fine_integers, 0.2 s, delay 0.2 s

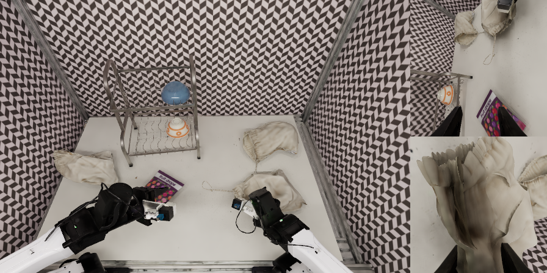R 220 -261 85, 64 -11 -76, 72 -24 65, 47. L 194 75 217, 56 -66 -50, -70 -6 -71, 40. Camera -112 -52 889, 63 0 -78, -1 -100 -1
21953,-26064,8481,20431,15229,6517,4731,19393,7474,21689,-16435,21164,-15455,3972

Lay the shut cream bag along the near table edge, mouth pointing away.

21242,-29780,11410,22578,8048,4302,3730,19382,7487,21663,-16471,21155,-15454,3998
